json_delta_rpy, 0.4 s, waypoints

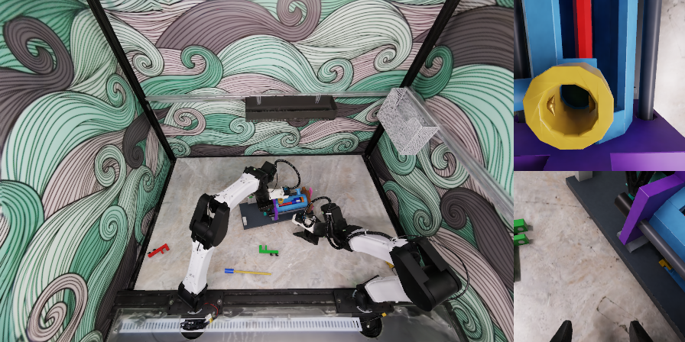R 258 -94 64, 31 72 -62, 94 -33 8, 42. L 362 28 76, 3 -23 -97, -98 -20 2, 47. Camera -114 61 905, 64 1 -77, -1 -100 -2

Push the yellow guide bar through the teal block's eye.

{"right": {"position": {"x": -0.3, "y": -0.1, "z": -0.2}, "rotation": {"roll": 0.0, "pitch": 0.0, "yaw": 0.1}, "grip": 0.46}, "left": {"position": {"x": -20.0, "y": 45.1, "z": 47.6}, "rotation": {"roll": -0.2, "pitch": -1.4, "yaw": 0.1}, "grip": 0.38}}
